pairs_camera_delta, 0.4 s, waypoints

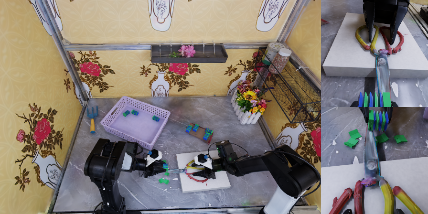R 169 310 891, -87 32 38, 2 -74 67, 43. L 14 295 887, 96 18 22, 5 66 -75, 31. Camera 910, 0 -67 -74

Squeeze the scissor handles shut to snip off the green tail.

R: position x=+0 y=+1 z=-1 grip=-9 | L: position x=+0 y=-4 z=-4 rotation rx=+0.4 ry=+0.1 rz=-0.2 grip=-5
